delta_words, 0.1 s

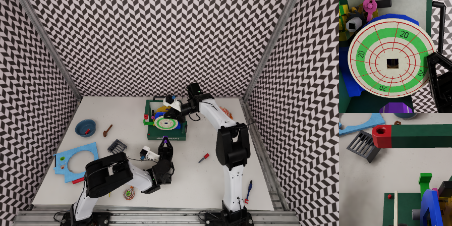R -16 675 537, -87 49 1, 1 1 100, 2. L -19 731 430, 0 0 100, 8 -100 0, 25. Camera 870, 0 77 64, 100 0 0

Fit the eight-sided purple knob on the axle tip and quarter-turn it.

R right 4 away 6 tipaway 1 tipleft 1 close 2 L tipaway 0 close 25
